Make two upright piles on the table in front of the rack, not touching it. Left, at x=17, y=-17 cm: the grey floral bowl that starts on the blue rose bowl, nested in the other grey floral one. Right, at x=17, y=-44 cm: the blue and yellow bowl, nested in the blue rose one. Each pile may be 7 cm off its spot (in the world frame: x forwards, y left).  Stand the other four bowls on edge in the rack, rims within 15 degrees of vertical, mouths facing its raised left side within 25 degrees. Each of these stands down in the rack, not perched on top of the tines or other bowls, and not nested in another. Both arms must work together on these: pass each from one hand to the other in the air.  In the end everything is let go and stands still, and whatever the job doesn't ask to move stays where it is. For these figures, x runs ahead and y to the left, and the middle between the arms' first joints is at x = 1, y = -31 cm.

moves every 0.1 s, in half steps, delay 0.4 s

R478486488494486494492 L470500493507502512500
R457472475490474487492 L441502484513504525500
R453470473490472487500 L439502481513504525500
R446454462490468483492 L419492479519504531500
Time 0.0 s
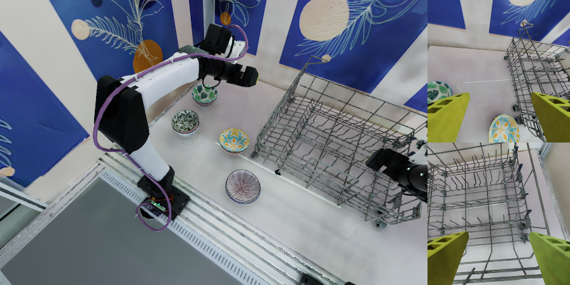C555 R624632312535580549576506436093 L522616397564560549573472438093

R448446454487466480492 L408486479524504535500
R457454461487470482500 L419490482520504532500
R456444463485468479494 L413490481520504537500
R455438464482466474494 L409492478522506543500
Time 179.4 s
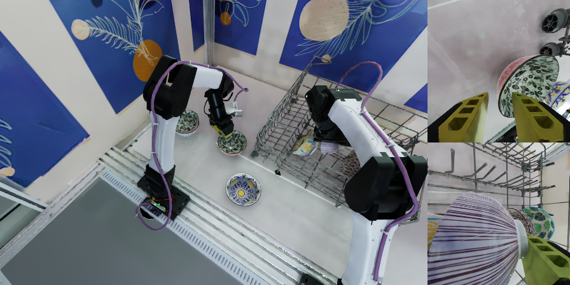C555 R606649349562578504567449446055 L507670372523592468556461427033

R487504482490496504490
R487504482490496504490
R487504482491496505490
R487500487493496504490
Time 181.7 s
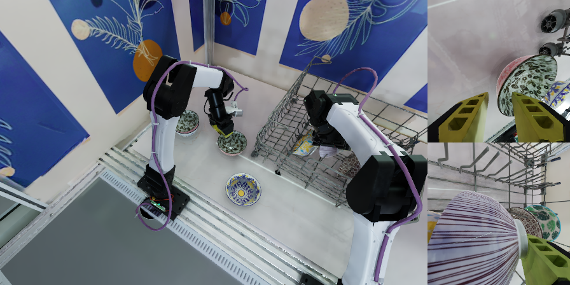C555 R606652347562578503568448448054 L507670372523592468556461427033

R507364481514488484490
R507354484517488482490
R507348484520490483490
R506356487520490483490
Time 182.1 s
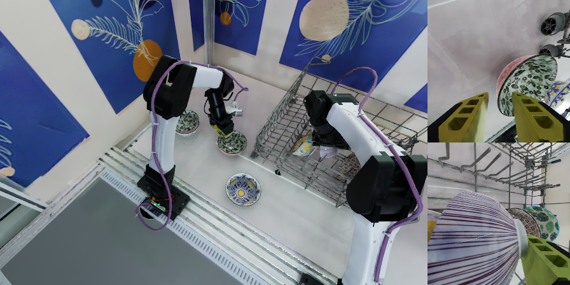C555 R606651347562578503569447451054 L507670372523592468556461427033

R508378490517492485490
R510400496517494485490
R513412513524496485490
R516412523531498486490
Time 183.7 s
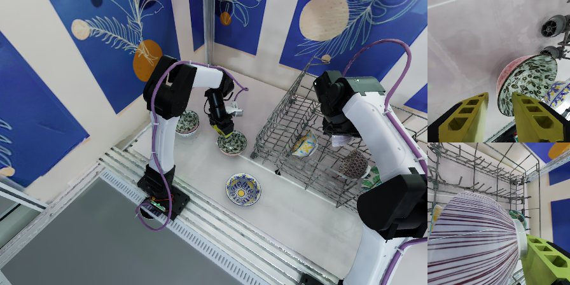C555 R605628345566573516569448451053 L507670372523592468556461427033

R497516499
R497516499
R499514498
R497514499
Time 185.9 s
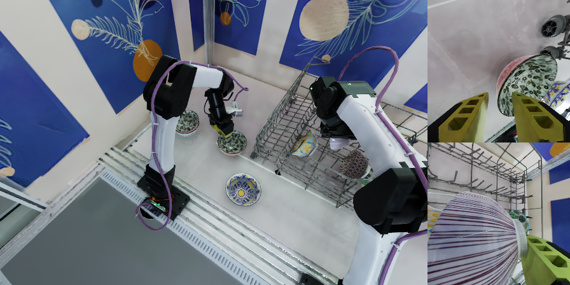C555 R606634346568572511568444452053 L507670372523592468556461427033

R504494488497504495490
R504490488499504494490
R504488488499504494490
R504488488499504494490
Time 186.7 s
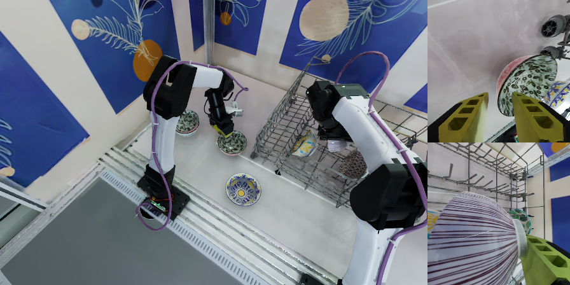C555 R606637345570571507565442452053 L507670372523592468556461427033

R498494501
R497494502
R499496503
R499496503
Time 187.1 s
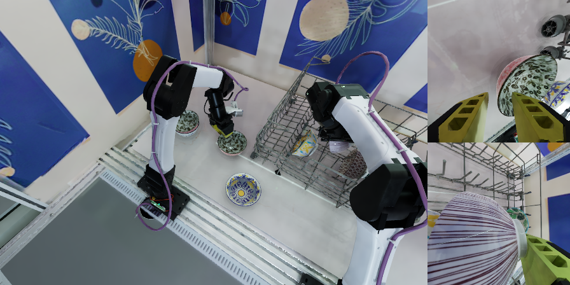C555 R607637344571570506564440452053 L507670372523592468556461427033

R499496503
R499496503
R501496502
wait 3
R499508503
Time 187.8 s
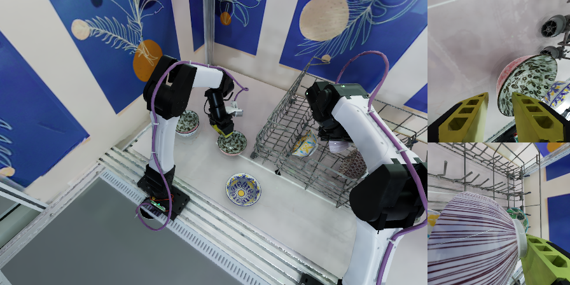C555 R606636344571570506564440451053 L507670372523592468556461427033

R499516506503500501490
R497524507
R496534509504500502490
R497540507
R494540506
R494536506
R493532507
R489532505504502502490
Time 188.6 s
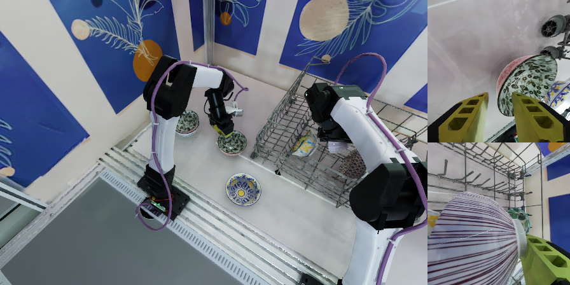C555 R606639344571570506564440452053 L507670372523592468556461427033

R488532503501502502490
R489528502
R489534502498502504490
R491540501494504506490
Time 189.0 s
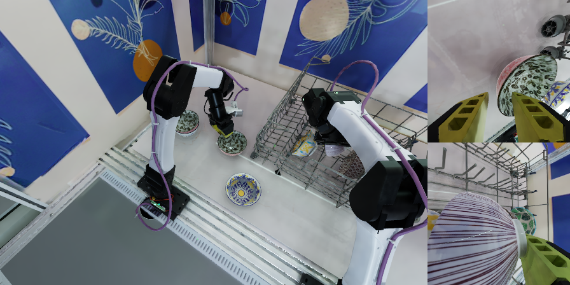C555 R606643344571570506564440452053 L507670372523592468556461427033

R490546499491504508490
R488544500491504508490
R491538501491506512490
R492534502493508516490
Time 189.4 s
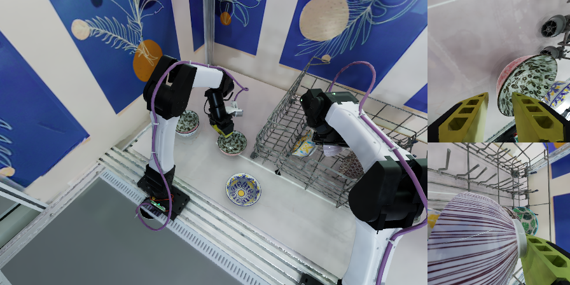C555 R605643345571570506563441450053 L507670372523592468556461427033

R492530502496508517490
R489532502498506515490
R487532501499504514490
R488530503499504514490
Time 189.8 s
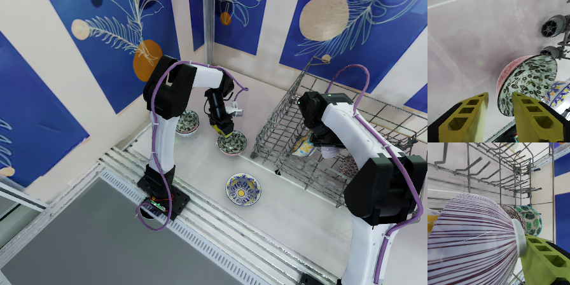C555 R605646345571571503563439452052 L507670372523592468556461427033

R488530503499504514490
R488530503499504514490
R489526505500502512490
R490520506502502508490
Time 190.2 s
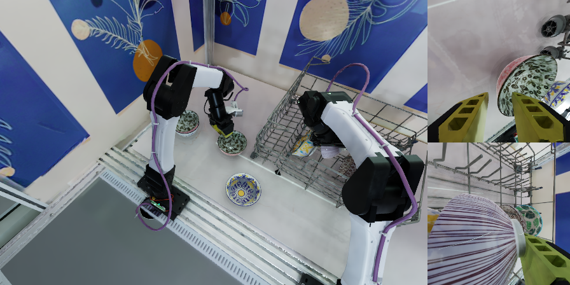C555 R605647345570571501563439452052 L507670372523592468556461427033

R493510507503500505490
R497508507
R496506505
R496506505
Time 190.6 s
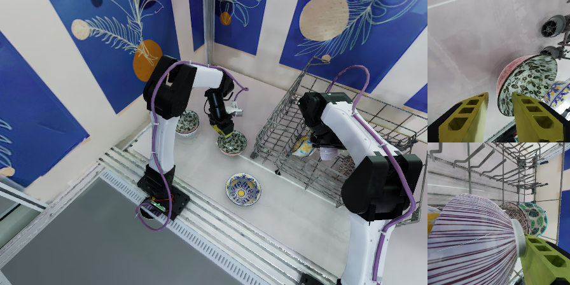C555 R605649344567574499565441452052 L507670372523592468556461427033

R498504504
R498504504
R496504505
R498504504
R498504504
R498504504
R498504504
R498504504
R498504504
R497510502500502507490
R496516500498504513490
R494522501497506518490
R494526501497506523490
R491530501499506524490
R490530499499506524490
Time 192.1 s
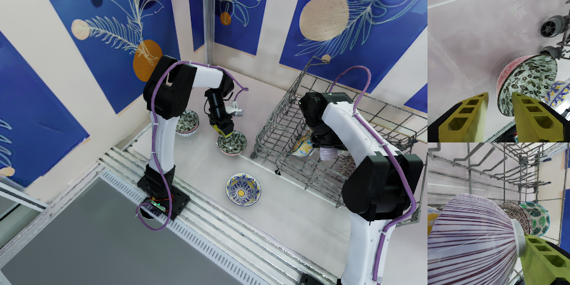C555 R605650344566575498565442451052 L507670372523592468556461427033

R489532497499504524490
R491538496498504527490
R490540495498506532490
R491542494498506534490
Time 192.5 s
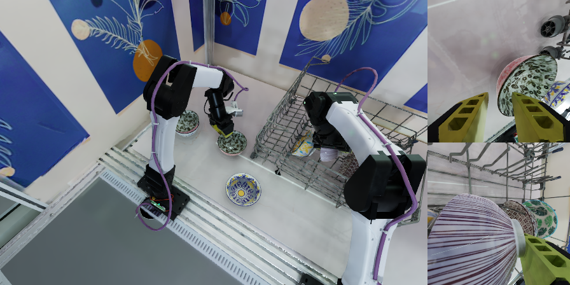C555 R606652344559580496568447449052 L507670372523592468556461427033

R490534495498504527490
R490530495499504529490
R491526494500504531490
R493524493499502533490
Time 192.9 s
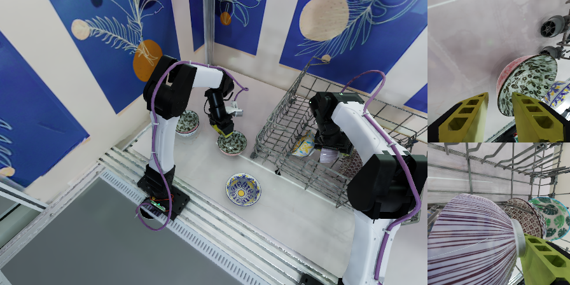C555 R606656343550586494572455448052 L507670372523592468556461427033

R495522491499502533490
R496514490500502531490
R500510488499502529490
R496506490499500524490
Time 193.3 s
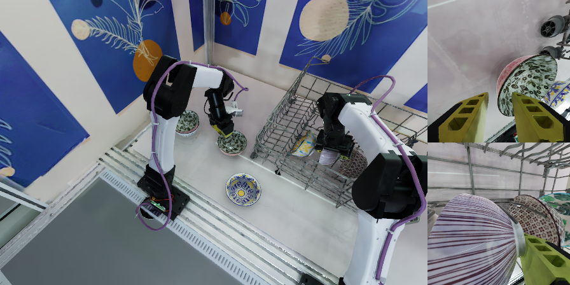C555 R606659343539592493575464445052 L507670372523592468556461427033

R492502495501498521490
R491500496500498516490
R492500498500498512490
R492498498500498512490
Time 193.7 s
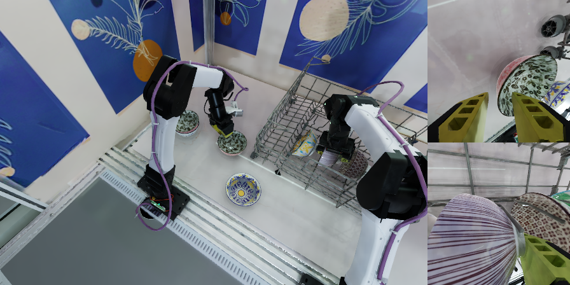C555 R607662342529595492578472444052 L507670372523592468556461427033

R492498498500498512490
R492498498502500511490
R492496498501498509490
R492496498500498507490
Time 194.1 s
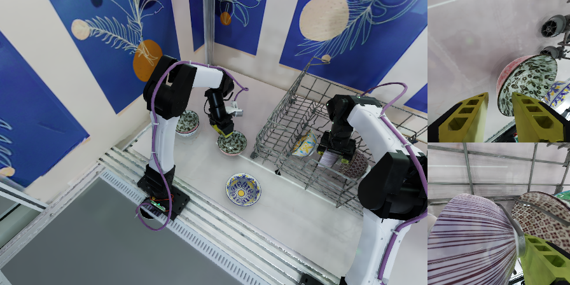C555 R607662342527596492578473444052 L507670372523592468556461427033

R492496498500498507490
R493496500501498506490
R493496500501498506490
R493496500501500506490
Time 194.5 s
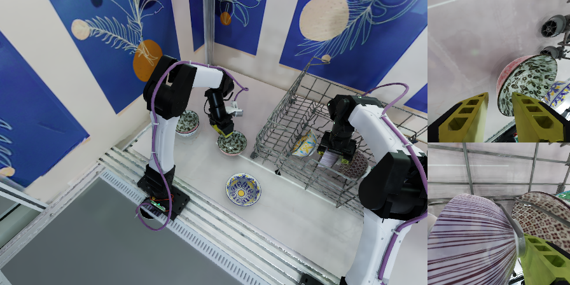C555 R607663341525596492578475443052 L507670372523592468556461427033

R493498500
R493496500
R493496500
R493498500500500504519 L499500498500500500476
R493498500500500504519 L500502500500500500476
R496496498500500500515 L500502500500500500488
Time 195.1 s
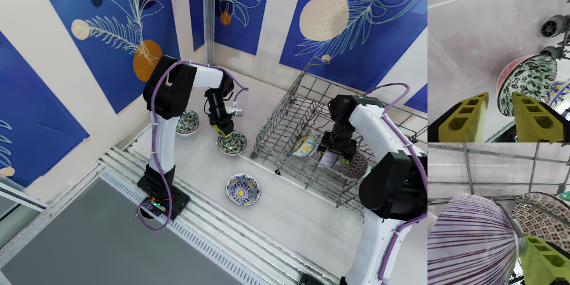C555 R607663341525597492579475444052 L507670372523592468556461427033

R508498498497500488500
R507498496497500488500 L500502500500500500490
R507498496497500488500 L500502500500500500490
R507498496497500488500
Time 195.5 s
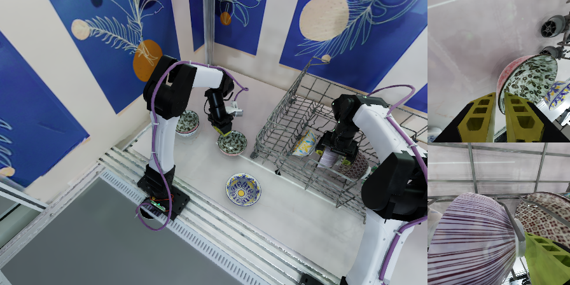C555 R606663342517598493580482443066 L507670372523592468556461427010

R507498496497500488500
R507498496497500488500
R507498496497500488500
R507498496496500490500
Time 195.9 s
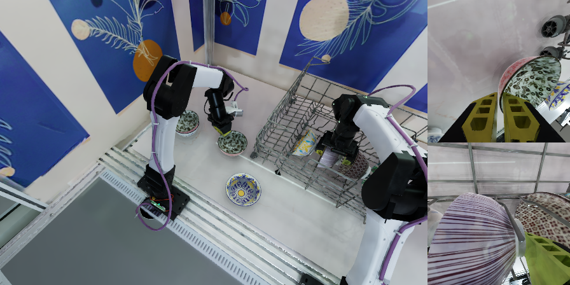C555 R606663342517598493580482443066 L507670372523592468557461427005

R505498497498502492500
R505500497499502494500
R505500497
R505500497
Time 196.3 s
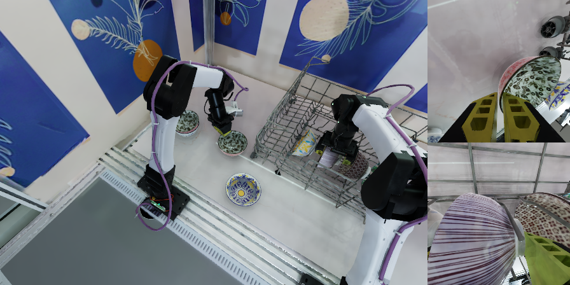C555 R606662342519598493580480443066 L507670372523592468557461427005

R505500497
R505500497
R505500497
R505500497
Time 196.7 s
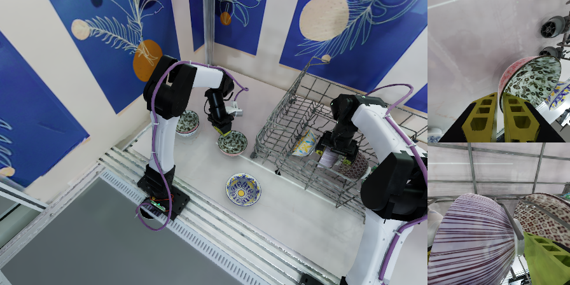C555 R606662342521598493580479444067 L507670372523592468557461427005

R505500497
R505500497
R503500498
R500486496496502498500 L499486491498500501496
R494474494494504499500 L500472484497500502496
R489458497494504499500 L500448484
R485444498493504500500 L497424483
R485428521508506498500 L483418468503502501496
R488420542522506494500 L468418452509506499496
R491432539525504492500 L452436426510508501496
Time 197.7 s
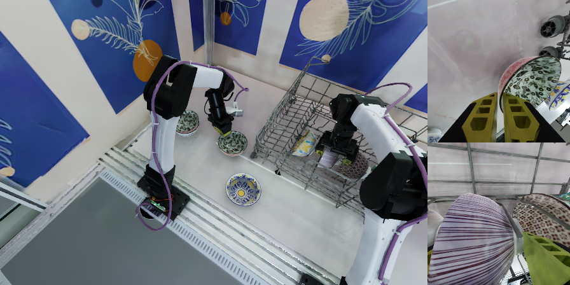C555 R606662341523597491580476445067 L507670371522592467556460427005

R506456513514504489500 L441458412505508504496
R523466500509504485500 L441478412501510506496
R528454497517504482500 L442486416501510506496
R526442496522504479500 L444486420505510504496
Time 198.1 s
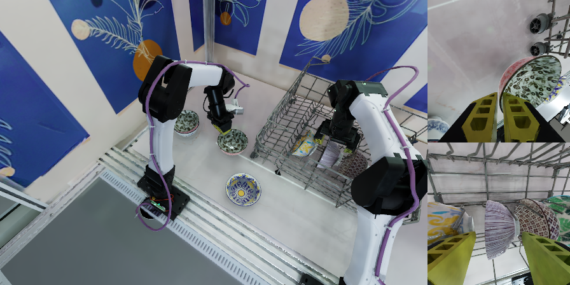C555 R601648350526596504579481441070 L505661366523592470555462426005

R517430497530502479500 L446484420507510503496
R516414481538504486500 L463482448506508501496
R522412459544508494500 L479482473504506500496
R532424464534508498500 L488486491
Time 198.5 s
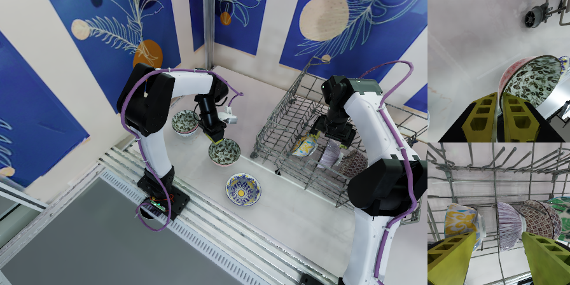C555 R598648350531595508577480440070 L496661352519593468554462425005

R536424464537510503500 L489488493
R536434459537510508500 L489488493
R534458449527508509500 L490488492
R535444446532508513500 L491488494
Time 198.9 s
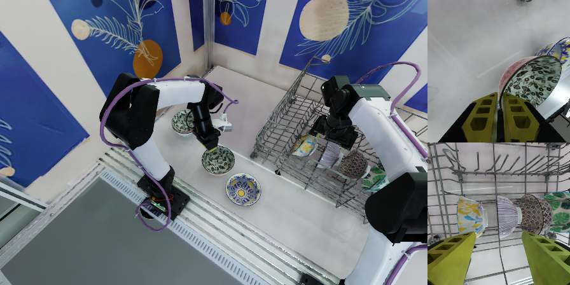C555 R595638343533592522577488437070 L493660347519593469552463423005

R532434450537508515500 L491492494
R529446452532506513500 L492496495
R527442448534506514500 L496498498
R523442446535506516500
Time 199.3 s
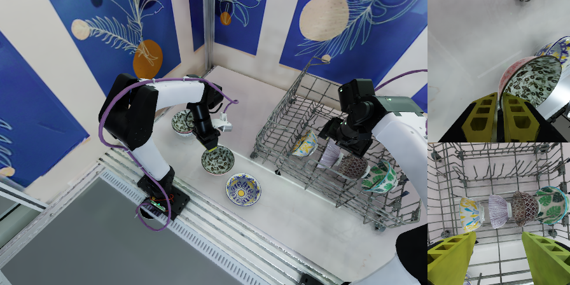C555 R597631336531589535574500433070 L493659346519593470551464422005

R522454451530506514500
R524448450533506515500
R524448455533504515500
R523456453531502516500
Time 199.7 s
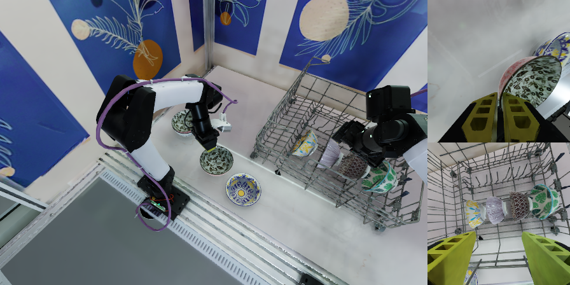C555 R598624327526584547571516431070 L492659346518593469551464422005

R519464470525500510500
R516468476520500506500
R516474481517500504500
R521476478515502502500
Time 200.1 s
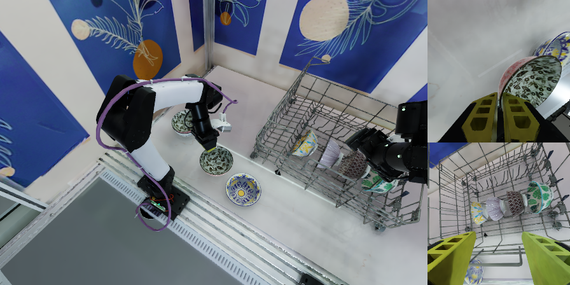C555 R600617318522579558566532432070 L492659346518593469551464422005

R521474478517504501500
R519472481516502500500
R519474486514502501500
R520476487512502500500
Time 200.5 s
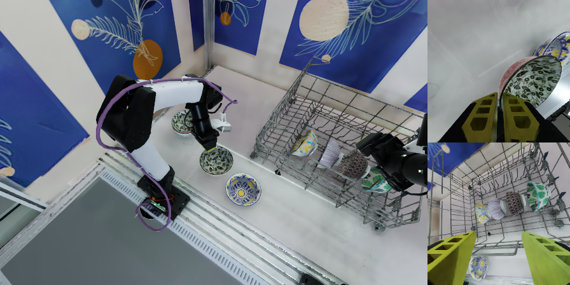C555 R601615314520575563564539433070 L492659346518593469551464422005

R522478486512502500500
R518480484512502500500
R516482488511502498500
R515484493508500498500
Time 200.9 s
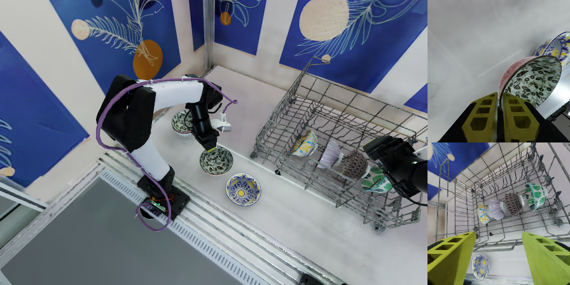C555 R602612311520572566562543434070 L492659346518593469551464422005

R515486498508500498500
R516488500507498496500
R516488500507500496500
R516488500507500496500
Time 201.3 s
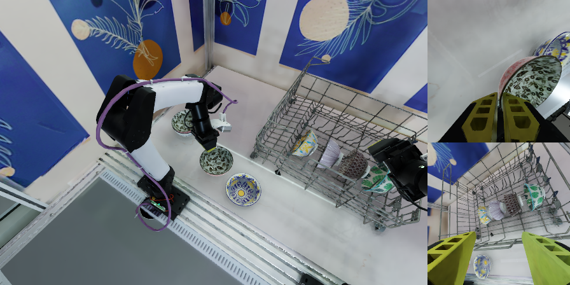C555 R602611309520571568560545434070 L492659346518593469551464422005

R512488500505498497500
R507490500504496495500
R503494501
hold
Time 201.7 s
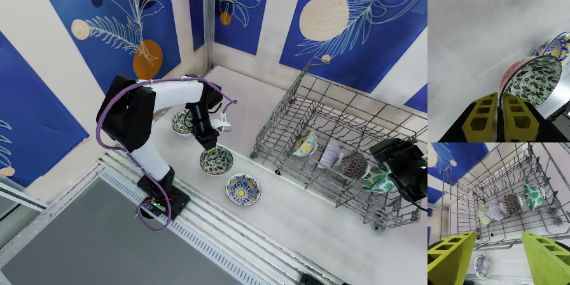C555 R603611309521570568559546434070 L492659346518593469551464422005

hold
hold
hold
L503516505503500501496
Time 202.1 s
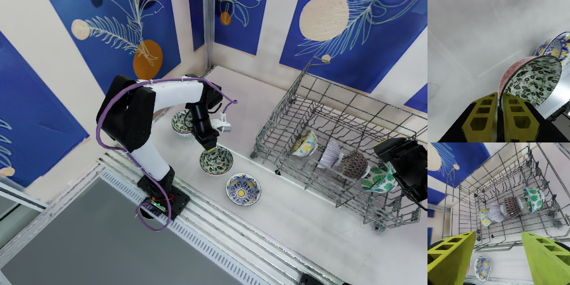C555 R604610309521569570561547436070 L492659346518593469551464422005

L504534510
L504546510
L499558506
L496548500
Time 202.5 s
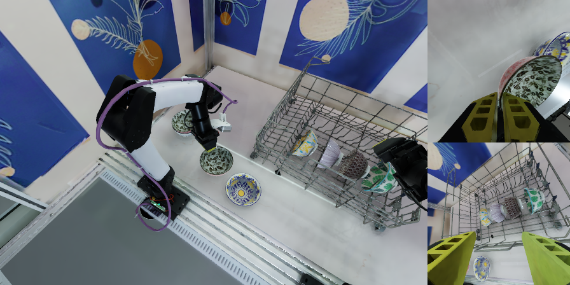C555 R604610309521568570562546436070 L492659346518593469551464422005

L496536500
L499530503
L500530504
L498534501
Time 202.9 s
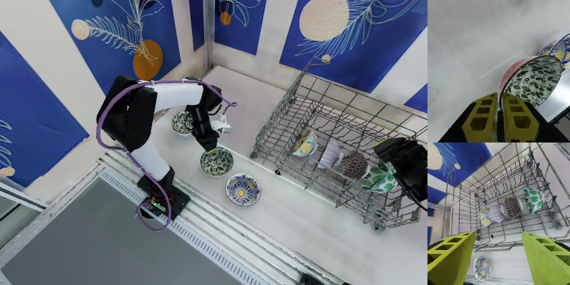C555 R604610309521568570562546436070 L492663346519594471550465421005

L497536499
L495536496496500505496
L494534494496500505496
L495530496496500505496
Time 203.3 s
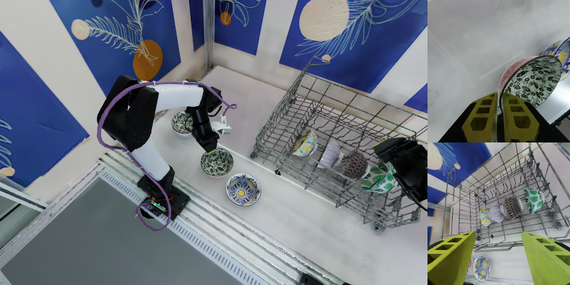C555 R604610309521568570562546436070 L492664347520594472550466421005

L495528496496500505496
L495526496496500505514
L493526497496500505514
L492526495494500506511
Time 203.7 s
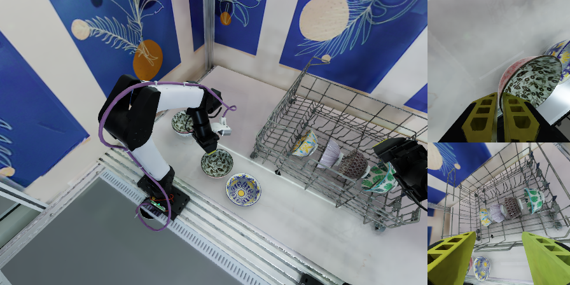C555 R604610309521568570562546436070 L492665347519594472550466421005

L494526494494500506500
L495522496496500505500
L497514499
L484480500500502507505
